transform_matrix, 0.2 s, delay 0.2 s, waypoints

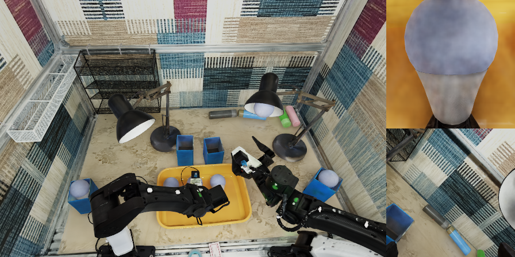R 277 -102 274, 94 34 -2, 27 -71 66, 89. L 196 60 30, 50 3 -86, 6 -100 1, 24. Camera -163 71 886, 65 0 -76, 1 -100 0
right matrix: -0.211 0.265 0.941 0.277 0.622 -0.706 0.338 -0.102 0.754 0.657 -0.016 0.274; gripper: 0.089
left matrix: 0.863 0.061 0.502 0.196 0.056 -0.998 0.026 0.060 0.503 0.006 -0.865 0.030; gripper: 0.024

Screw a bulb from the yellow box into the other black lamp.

right matrix: -0.332 0.405 0.852 0.262 0.692 -0.509 0.512 -0.097 0.641 0.759 -0.111 0.254; gripper: 0.090
left matrix: 0.855 -0.062 0.514 0.196 -0.048 -0.998 -0.042 0.055 0.516 0.011 -0.857 0.085; gripper: 0.013
